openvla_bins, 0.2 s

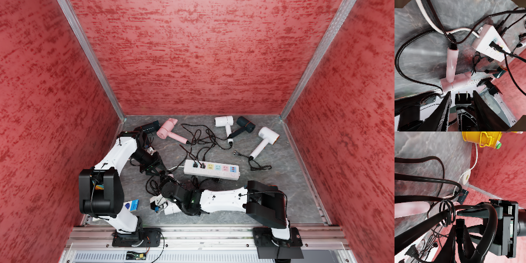R -157 214 769, -59 -30 75, -51 -58 -64, 13. L -172 190 792, 52 64 57, 82 -57 -11, 41. Camera 877, 0 -62 -78

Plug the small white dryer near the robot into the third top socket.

128 128 128 128 128 128 0 120 117 122 128 128 128 112
